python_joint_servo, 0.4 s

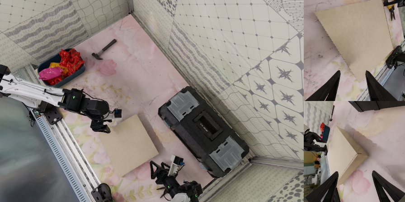R joints -23 118 76 -76 -48 -63, 308 -297 68, 1 81 -58, 46 -52 -72, 80. L joints -47 92 61 -32 16 -20, 222 -5 99, 8 -52 -85, -53 -74 41, 60. Camera 329 -209 938, 16 21 -96, 80 -60 1
right.servo_j([-0.405, 2.060, 1.331, -1.325, -0.845, -1.108])
right.gripper.move(0.080)
left.servo_j([-0.824, 1.613, 1.069, -0.554, 0.282, -0.343])
left.gripper.move(0.060)

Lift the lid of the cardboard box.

right.servo_j([-0.518, 2.021, 1.057, -1.253, -1.048, -0.772])
right.gripper.move(0.064)
left.servo_j([-0.517, 1.810, 1.131, -0.424, 0.711, -0.598])
left.gripper.move(0.026)
